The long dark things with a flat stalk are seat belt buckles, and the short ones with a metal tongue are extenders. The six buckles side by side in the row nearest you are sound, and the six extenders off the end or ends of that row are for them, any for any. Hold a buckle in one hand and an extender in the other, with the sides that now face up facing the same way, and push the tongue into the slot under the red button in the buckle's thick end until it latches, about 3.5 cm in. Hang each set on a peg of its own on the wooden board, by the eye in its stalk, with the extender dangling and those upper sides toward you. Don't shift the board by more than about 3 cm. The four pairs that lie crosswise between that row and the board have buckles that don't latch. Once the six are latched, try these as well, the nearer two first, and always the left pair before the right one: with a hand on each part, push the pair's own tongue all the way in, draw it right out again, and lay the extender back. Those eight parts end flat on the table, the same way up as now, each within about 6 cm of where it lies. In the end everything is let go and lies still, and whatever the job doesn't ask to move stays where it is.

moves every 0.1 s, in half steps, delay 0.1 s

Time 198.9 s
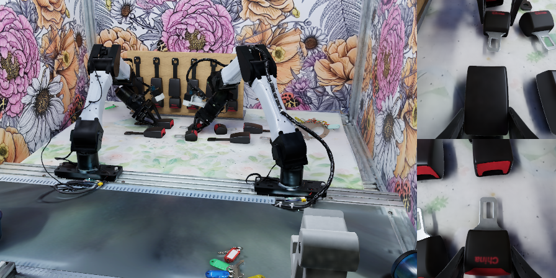C522 R489644639442579519534502594050 L450645651577562483478501403047

R505500524509520504490 L511502504503502495490
R503500515506512501490 L511502506503502495490
R503498507504506501516 L511502506503502495519
R502498502502504500516 L511502506503502495519
R502500500502504500515 L509502506503502496518
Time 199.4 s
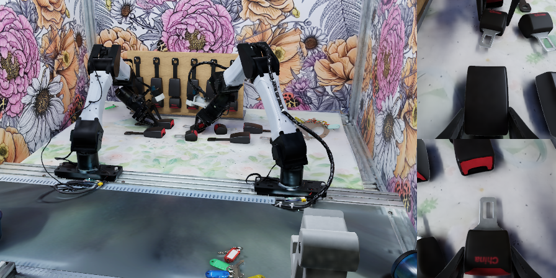C522 R491644641443578527544501590058 L451645651578560483478501402056

L503508505
L497514504
R500496498 L496516501
R500464500504496501500 L496488501501498504500
R498436500504494503500 L496460501501496506500
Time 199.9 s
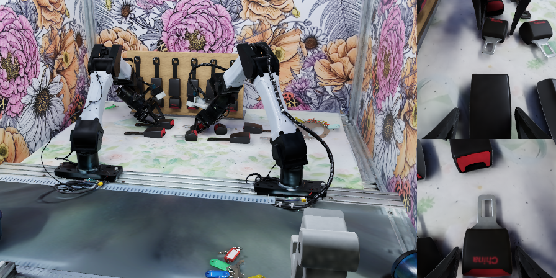C522 R491645641444578528546501589065 L452644652579558483478502403065

R513392498505488507500 L511414496500490510500
R524348501508482512500 L526372491501486515500
R566362499509474516500 L572388476500480518500
R610400492507470518500 L608432461496476522500
R641456478503466517500 L632492454491472523500
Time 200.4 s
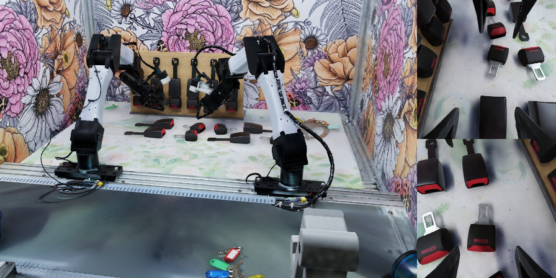C522 R497629642439574528540499591065 L460626650578561489482506402065

R647492469498464518500 L637526467491468525500
R637500461498458518500 L632532484497462524500
R625502456500456520500 L629520498503458523500
R620514461499454522500 L628516502510456520500
R621532457497456524500 L630516502512456519500
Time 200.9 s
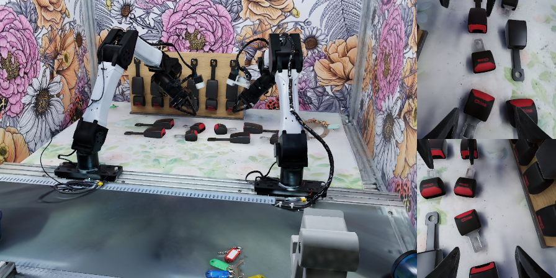C522 R530624643431569522528497596065 L491629636570570490489496401065

R599542453493460523500 L609524508511458517500
R576540448491466523500 L586530518509460514500
R528520451490474520500 L547528538510466510500
R496504458490480520500 L515528548509472508500
R477494465490486518500 L496522548509478506500
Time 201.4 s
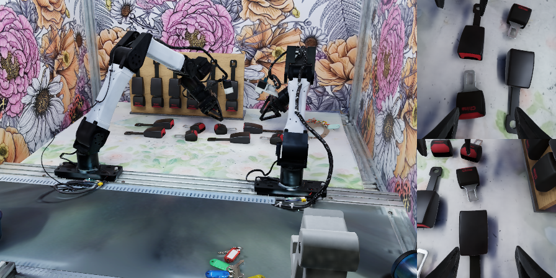C522 R552632642426566514514495599065 L512631628565576498500498400065

R479494473491492516500 L495514544509482504500
R481500476489494514500 L496512540510486502500
R482502478487496514500 L496512538510488502500
R484504480487498512500 L497510534508490502500
R487504483488498510500 L495508525506492501500
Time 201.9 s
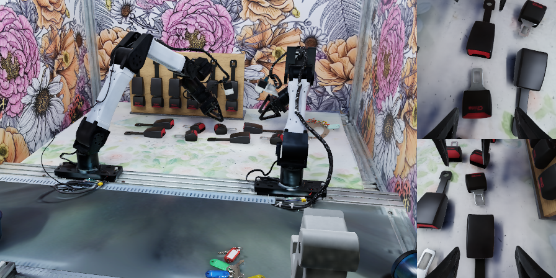C522 R550631639422562509508495600065 L512633632563577504507500400065

R492500488493500505500 L497502516
R495498493 L499498504
hold
L501500494
L499500494
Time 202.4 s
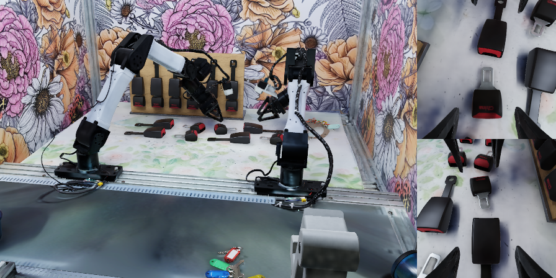C522 R549631638420560507508499600065 L511633635563577509510503401065

L499500494
L499500494
L499500494
R502496502 L499500494
R502494502 L499500494
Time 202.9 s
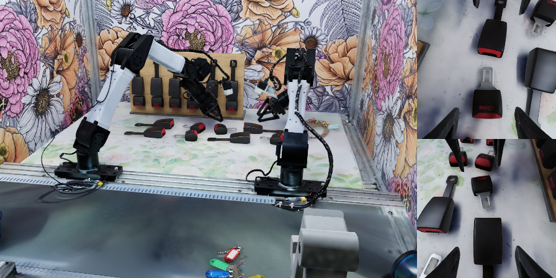C522 R549632637420560506508500600065 L511633635563577509510503401065

R501494504 L499500494
R501524504 L499516496
R501546504 L501528496
R501562504 L502532498
R501562506 L504532501
R502558509 L505532503
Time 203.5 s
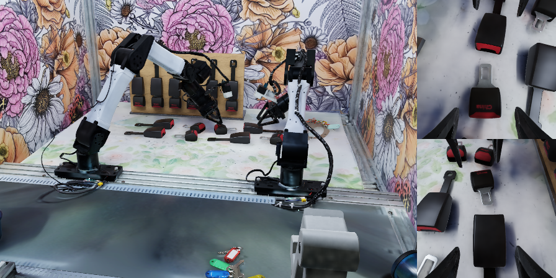C522 R549636637420560506508500600065 L510636634562578508510502401065

R501548506 L504538503
R502540502 L504542501
R500534500 L504540501
R498532498494498501500 L504536501
R499532496494500501500 L504534501
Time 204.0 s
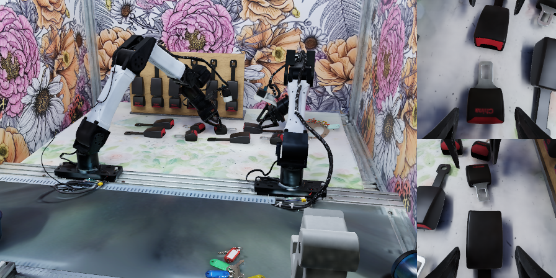C522 R549639638421560509508496600065 L511640634563578508510502401065

R499530496493500503500 L502534500
R500524498 L504534501
R500514498 L502530500
L502524500
R502496502 L502520498
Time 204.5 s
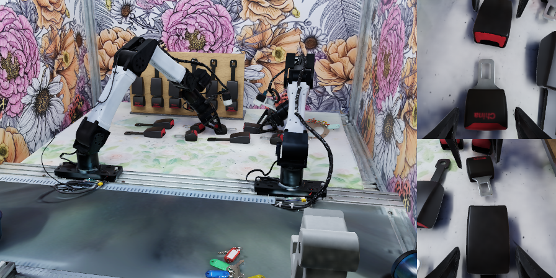C522 R549644638420560506508500600065 L511644634563577509510503401065

R502494502 L502518500
R502494502 L502518498
R502494502 L500516498
R502494502 L500510498
R502494502
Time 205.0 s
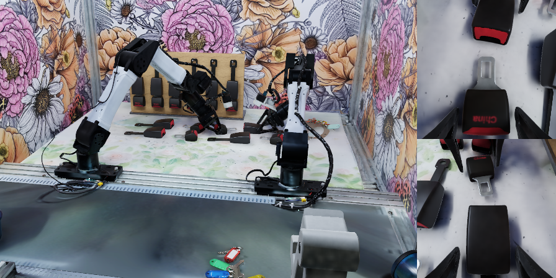C522 R549644638420560506508500600065 L511646635563578508510502401065

R502494502
R502494502
R502496502
hold
hold
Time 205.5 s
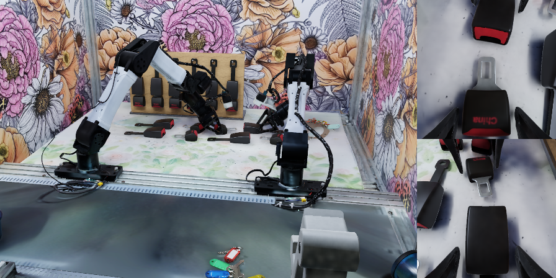C522 R549643638420559507508500600065 L511646635563577508510502401065

hold
hold
R500498500500498498460 L500500500500500500460
R500498500500498498460 L500500500500500500460
R500500498498500500460 L500500500500500500460
R500500498498500500460 L500500500500500500460
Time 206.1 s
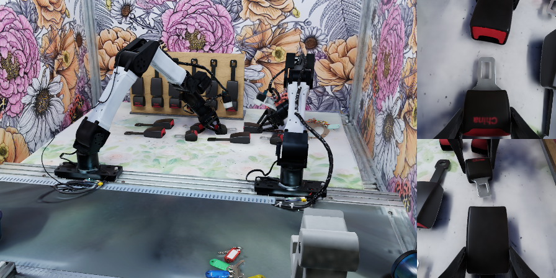C522 R549643638420560507508499600047 L511646635563577508510502401050

R500500498498500500460 L500500500500500500460
R500500498498500500460
L510498512500522500490
L517494526502544500490
L515494526500540502490
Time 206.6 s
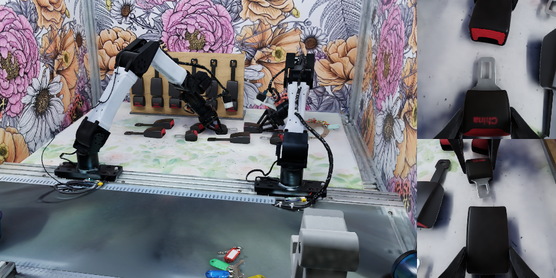C522 R549643638420560506508499600047 L513646636564577505505503400050

L496496509499528504490
L482498488495514505490
L487496485495510505490
L490496490497504504490
L491496494
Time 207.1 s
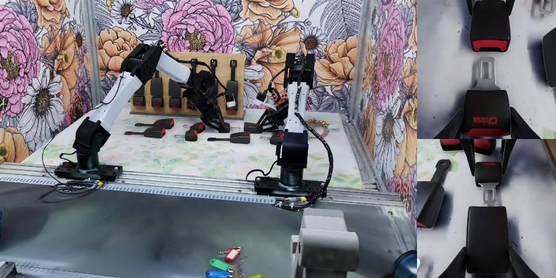C522 R549643638420560506508500600047 L514646639564576497492503400050

L493496496
L492496498
L494496499
L494496501
L496496501
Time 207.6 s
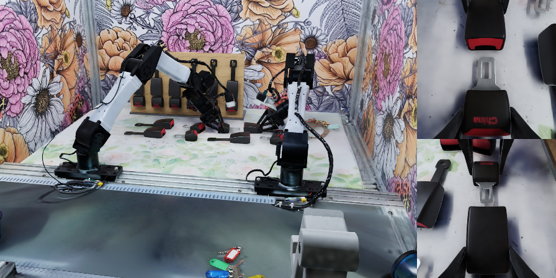C522 R549643638420560506508500600047 L514646638564577495490502401050

L496496501
L496496501
L495496503
L497496504
L497496504
L499496504
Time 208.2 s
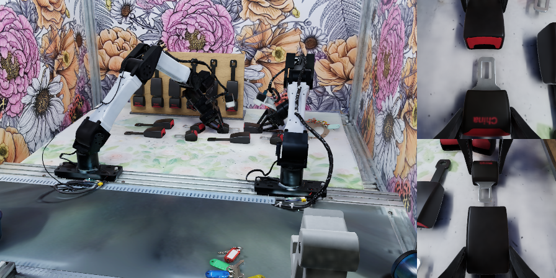C522 R549643638420560506508500600047 L513646638564577495490502401050

L499496504
L499496504
L501496504
L502502502500500502490
L504506503499502504490
L512508502
L524510501
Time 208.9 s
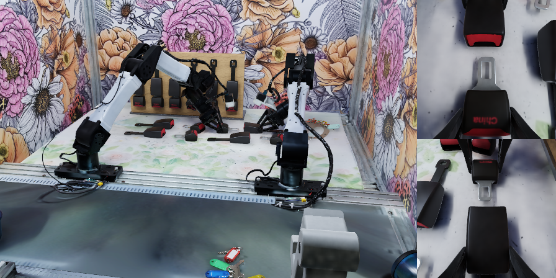C522 R549643638420560506508500600047 L512646637562579495491501400050

L538510502
L546514497
L548516496
L551514488499504496490
L556510487499504494490
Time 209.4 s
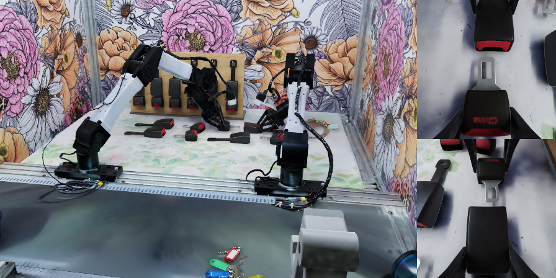C522 R549643638420560506508500600047 L515644640560580497492502400050

L556508487499504494490
R494494499 L555502489500506492490
R490490500499498504490 L553496489500506490490
R486484499 L554490487500508488490
R480478498501498506490 L558484485501508486490
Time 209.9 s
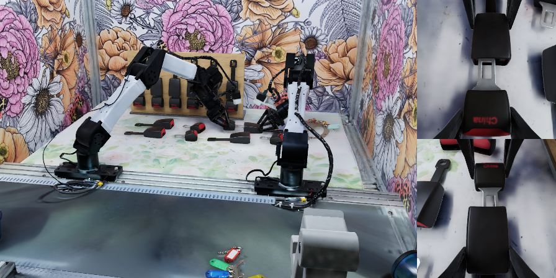C522 R549643638420560506508500600047 L519643639560580497492502400050

R480482496499498506490 L556488485501510484490
R481484494499498506490 L557492483501510484490
R481484494499498506490 L556492485502510482490
R481484494499498506490 L556492485502510482490
R481484494499498506490 L556492485504510482490
R480484496499498506490 L556492485504510482490
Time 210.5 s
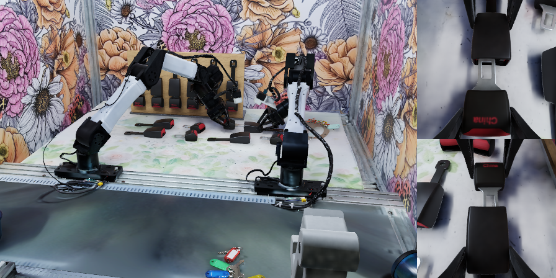C522 R549642638420560506508500600047 L519642639560580497493501400050

R480484496498498508490 L554492487504510482490
R478482496500498508490 L551490488504510482490
R474482497500498510490 L545486489503510484490
R472480496500498510490 L541486490503510484490
R470480496500496510490 L539484490505510485490
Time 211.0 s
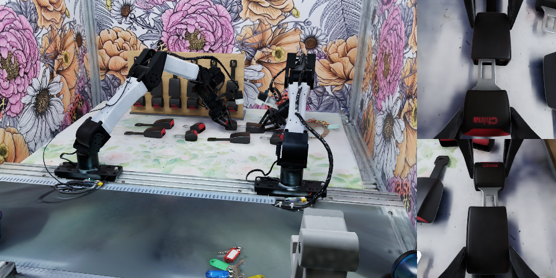C522 R551643638422562507508500600047 L521643639560580496492501400050

R468480497500496510490 L537484489505508485490
R468480497500496510490 L535484487505508487490
R468480497500496510490 L535484487505508487490
R468480497500496510490 L535484489505508485490
R468480497500496510490 L535484489505508487490
R468480497500496510490 L535484489505508487490
R468480497500496510490 L535484489505508485490
R468480497500496510490 L535484489505508485490
R468480497500496510490 L535484487505508487490
R500500500500500500490 L500500500500500500490
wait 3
L485500501
L471500502
L457506499500502498490
L445502501503502496490
R496502501502500502490 L427498507505502497490
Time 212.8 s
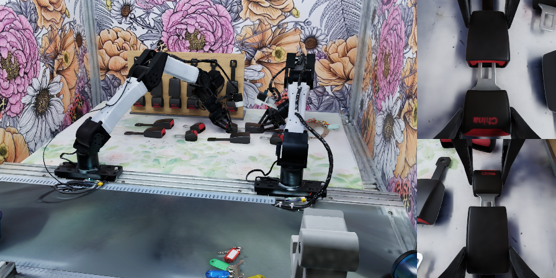C522 R549643638421561505507501600047 L522646637563578494490500400050

R502506502504502503490 L418504510504502499490
R507508507505504503490 L426504511
R513508509506504501490 L436502511501498506490
R514506511507504497490 L452502513500496508490
R516506509507504497490 L463502511500494510490
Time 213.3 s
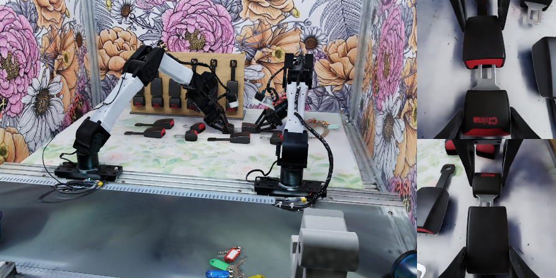C522 R547643636419559503506503600047 L518646636567574493487502401050

R516508509507504497490 L469502510500494512490
R516506509507502497490 L475502511500494510490
R516506509507502495490 L474500515502494511490
R514506509505502495490 L475502513500494510490
R513506507503500495490 L473502513500494510490
